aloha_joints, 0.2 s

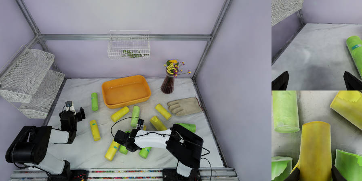R joints 64 98 54 -42 35 79, 208 -86 41, 53 -21 -82, -29 -96 6, 41. L joints -1 91 19 51 -18 -1, 375 346 87, 89 28 -36, 27 -96 -10, 94. Camera -114 -58 883, 63 -1 -77, -1 -100 0
[-0.018, 1.595, 0.327, 0.886, -0.308, -0.019, 1.00, 1.124, 1.716, 0.935, -0.730, 0.614, 1.380, 0.43]

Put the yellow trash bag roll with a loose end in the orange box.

[-0.018, 1.595, 0.327, 0.886, -0.308, -0.019, 1.00, 1.026, 1.605, 1.149, -0.910, 0.616, 1.183, 0.17]
